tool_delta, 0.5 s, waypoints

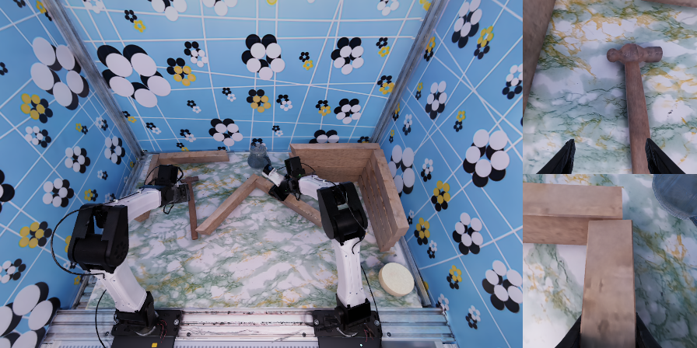R 41 850 610, -50 77 39, 60 -2 80, 35. L -352 812 563, -12 82 56, 98 0 22, 65. Camera 882, -1 77 64, 100 1 0

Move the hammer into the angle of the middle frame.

R500500500500499500465 L494526485505498496501
